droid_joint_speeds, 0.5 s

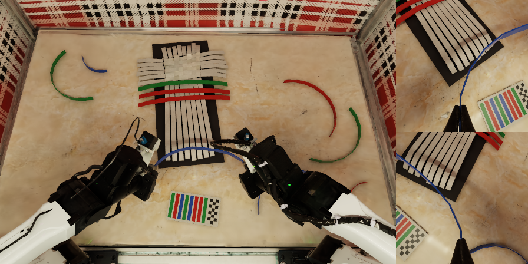R joints 44 62 43 -36 9 8, 223 -121 132, 51 29 -81, 54 -84 4, 0. L joints -42 60 35 -25 -3 -11, 222 117 113, 50 -39 -77, -52 -85 10, 1. Camera -2 8 859, 40 -1 -92, -1 -100 1

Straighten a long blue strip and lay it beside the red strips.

[-0.50, 0.05, -0.04, -0.02, -0.69, -0.97, 1.00, 0.48, 0.10, 0.02, -0.07, 0.67, 0.98, 1.00]
